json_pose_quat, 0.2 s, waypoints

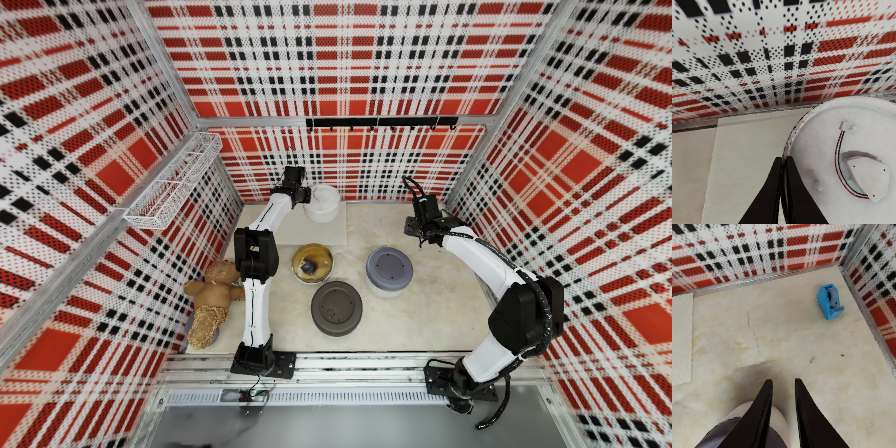R 463 -197 185, 64 -10 -76, -16 -99 -1, 24. L 624 272 175, 74 -2 -67, -5 -100 -2, 7. Camera -49 62 796, 64 6 -77, 8 -100 -1
{"right": {"position": [0.463, -0.197, 0.185], "rotation": [0.024, 0.935, -0.074, 0.346], "gripper": 0.024}, "left": {"position": [0.624, 0.272, 0.175], "rotation": [0.000, -0.914, 0.029, -0.405], "gripper": 0.007}}

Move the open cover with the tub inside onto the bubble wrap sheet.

{"right": {"rotation": [0.024, 0.935, -0.075, 0.345]}, "left": {"position": [0.627, 0.267, 0.137], "rotation": [-0.018, -0.922, 0.045, -0.383], "gripper": 0.000}}
